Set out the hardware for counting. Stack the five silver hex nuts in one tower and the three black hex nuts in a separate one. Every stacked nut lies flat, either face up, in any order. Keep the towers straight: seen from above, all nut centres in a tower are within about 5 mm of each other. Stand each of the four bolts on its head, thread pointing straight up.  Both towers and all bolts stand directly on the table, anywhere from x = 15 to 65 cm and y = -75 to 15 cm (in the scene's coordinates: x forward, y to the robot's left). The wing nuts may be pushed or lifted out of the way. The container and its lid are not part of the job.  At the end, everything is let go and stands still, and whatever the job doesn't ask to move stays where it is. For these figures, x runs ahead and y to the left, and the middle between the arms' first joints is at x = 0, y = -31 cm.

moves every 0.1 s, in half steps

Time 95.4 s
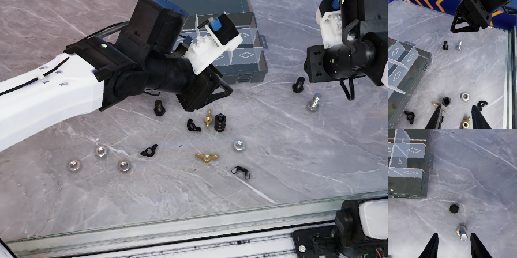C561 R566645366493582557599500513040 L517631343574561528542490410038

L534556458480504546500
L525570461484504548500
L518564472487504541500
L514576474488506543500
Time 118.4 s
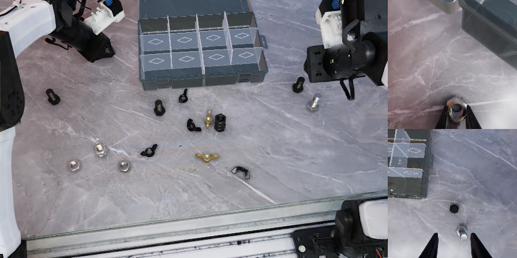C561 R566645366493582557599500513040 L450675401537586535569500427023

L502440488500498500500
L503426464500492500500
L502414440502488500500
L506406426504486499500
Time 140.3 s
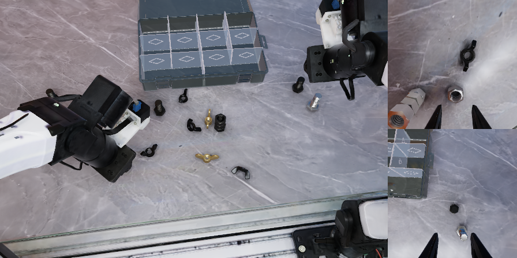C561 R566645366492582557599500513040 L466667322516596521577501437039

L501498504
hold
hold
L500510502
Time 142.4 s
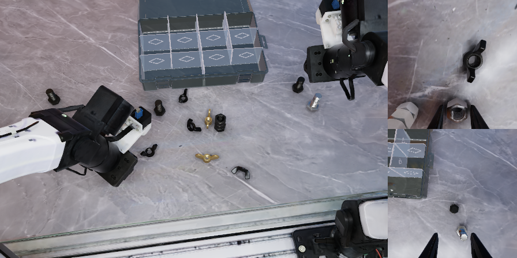C561 R566645366492582557599500513040 L466674322518596522577501437035

L500500500500498500492
L500498500500498500492
L500498500500498500492
L500498500500500500492
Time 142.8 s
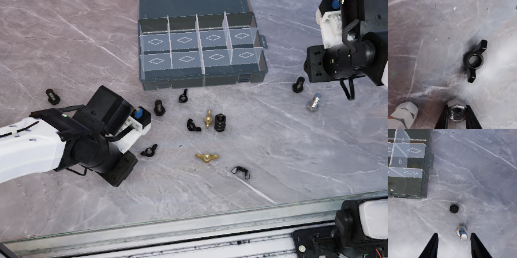C561 R566645366492582557599500513040 L466675322517596522578500437023

L500500500500500500492
L500498500500500500492
L500498500500500500495
L500498500500500500506
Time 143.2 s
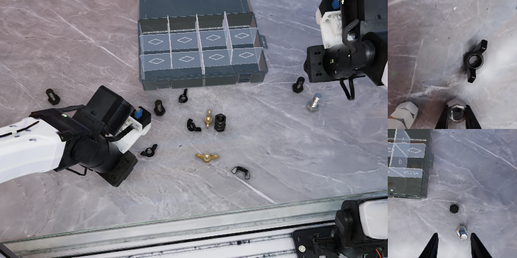C561 R566645366492582557599500513040 L466675322517596522578500437023

L500472500
L500444500500496500500
L494404503500486500500
L490372511502476498500
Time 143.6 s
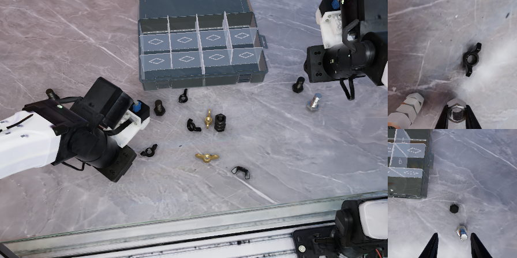C561 R566645366492582557599500513040 L466670322517596521579500439023

L461376521502470498500
L430398525498466502500
L421458518493470507500
L438498510493478507500
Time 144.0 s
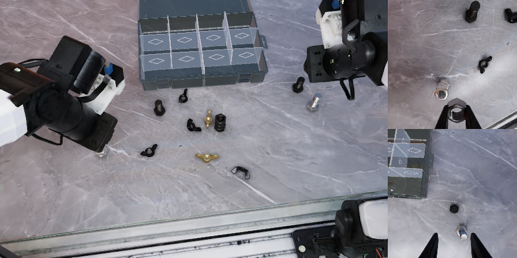C561 R566645366492582557599500513040 L460652329516595527588499453023

L459518505495488505500
L471522506497490504500
L475524509499492504500
L485524508
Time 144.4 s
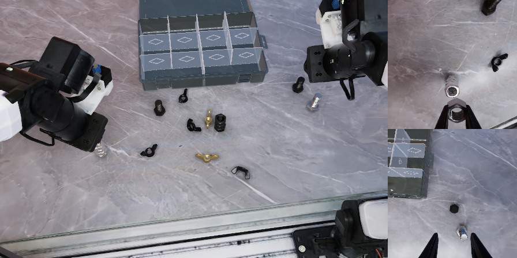C561 R566645366492582557599500513040 L454655329512596525591499460023

L493522509
L497522510
L497522510504498503500
L497522510
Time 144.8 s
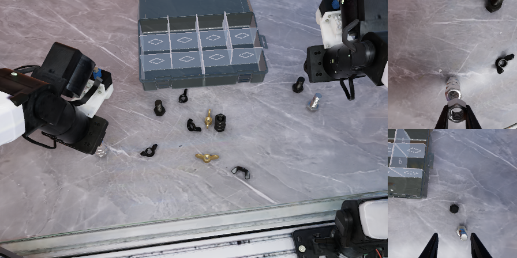C561 R566645366492582557599500513040 L454658330512596525592499460023

L495518509
L495512509
L495508509
L495506507
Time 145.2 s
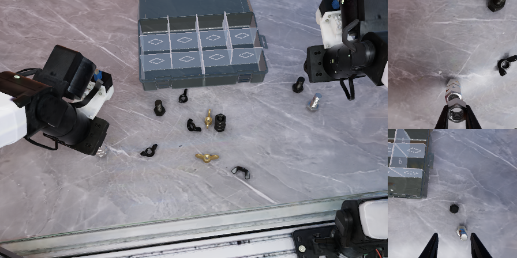C561 R566645366492582557599500513040 L454659330512596525592499460023

L495506505
L496506503
L496506503
L496504503
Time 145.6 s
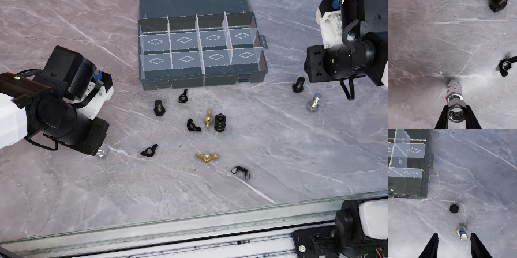C561 R566645366492582557599500513040 L454660330512596526592500461023

L497502504
hold
hold
hold
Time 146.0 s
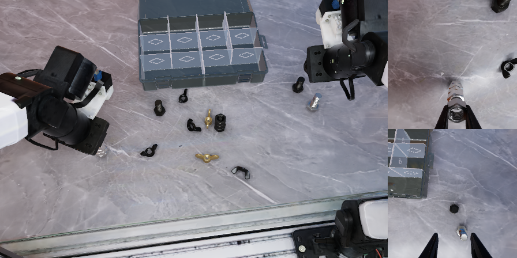C561 R566645366492582557599500513040 L453660331511596527592501461023

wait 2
L500504500
L500508500
L498512500
L498512502
L500508502
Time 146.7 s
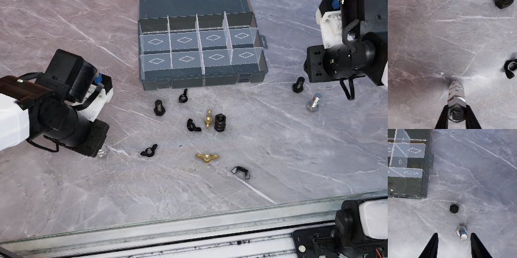C561 R566645366492582557599500513040 L453662330510596526592501461023

L501502504
hold
hold
hold
hold
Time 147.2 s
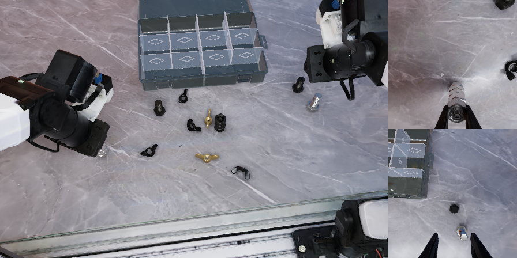C561 R566645366492582557599500513040 L453662331511596526592501461023

L502500500500500498517
L500500500500500498517
L500500500500500498511
hold
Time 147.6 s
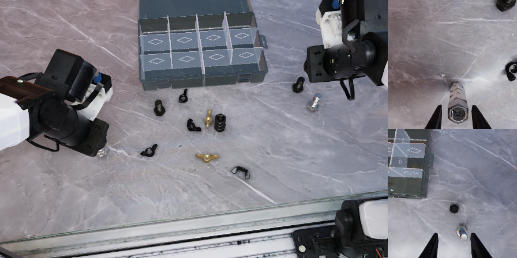C561 R566645366492582557599500513040 L453662331511596527592501462039

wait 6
L500470500
L498442500
L475414509510486499500
L453396520520474499500
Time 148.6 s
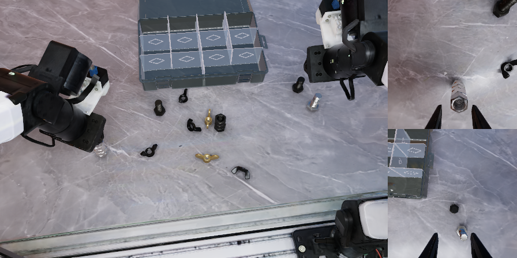C561 R566645366492582557599500513040 L451656332511595529593500464039

L430414523522466499500
L418438523518464500500
L424460522514470502500
L424468526516472500500
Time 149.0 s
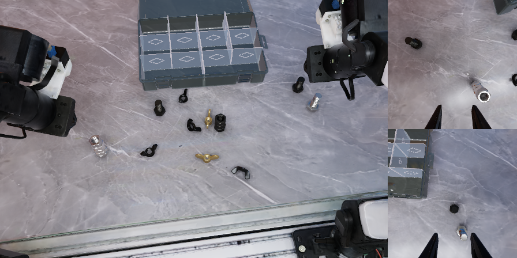C561 R566645366492582557599500513040 L439648336507592539598501481039

L423468530520472501500
L429470531520476501500
L433478533522478501500
L439484532520480501500
